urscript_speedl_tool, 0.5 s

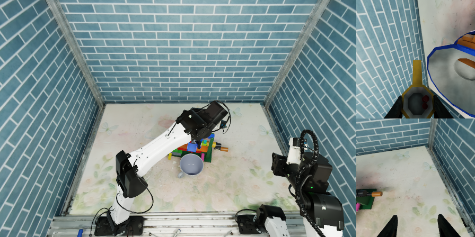R 401 612 317, 16 52 84, 98 0 -19, 52. L 74 583 497, -7 57 82, -15 81 -57, 40. Camera 903, 1 77 64, 100 -1 0

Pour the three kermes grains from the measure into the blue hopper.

speedl(in_tool([0.000, 0.000, 0.000, 0.00, 0.00, 0.00]), a=5) # right
rq_move(115) # right
speedl(in_tool([0.012, 0.007, -0.002, 0.17, -0.22, 0.25]), a=5) # left
rq_move(187) # left
